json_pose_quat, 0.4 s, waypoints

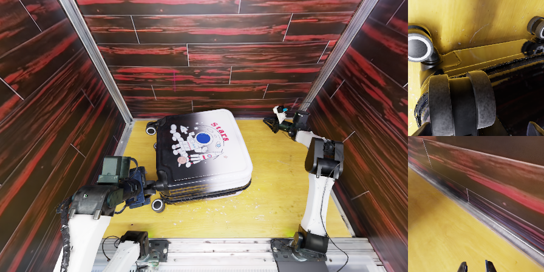R 622 -306 115, 65 72 -23, 73 -68 -6, 17. L 191 278 216, 49 -13 -86, 86 23 45, 82. Camera -46 58 797, 63 0 -78, 0 -100 -1
{"right": {"position": [0.622, -0.306, 0.115], "rotation": [0.268, -0.726, -0.298, -0.559], "gripper": 0.017}, "left": {"position": [0.191, 0.278, 0.216], "rotation": [0.237, 0.612, 0.747, 0.107], "gripper": 0.082}}

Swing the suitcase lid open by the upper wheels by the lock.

{"right": {"position": [0.609, -0.291, 0.153], "rotation": [0.286, -0.691, -0.332, -0.575], "gripper": 0.015}, "left": {"position": [0.185, 0.280, 0.199], "rotation": [0.199, 0.642, 0.732, 0.107], "gripper": 0.083}}
